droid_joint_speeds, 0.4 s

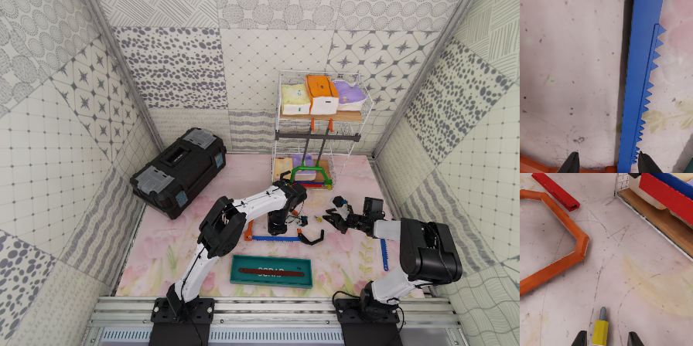R joints -9 94 33 9 -50 -47, 335 -228 65, 51 70 -50, 81 -58 2, 30. L joints -50 129 107 -72 -5 40, 277 -3 55, -1 11 -99, -100 0 1, 44. Camera -119 62 894, 63 -1 -78, 0 -100 1

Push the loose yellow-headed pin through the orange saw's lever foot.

[-0.01, 0.02, 0.03, -0.06, -0.03, -0.06, 0.68, 0.18, -0.06, -0.04, -0.17, -0.19, 0.13, 0.59]
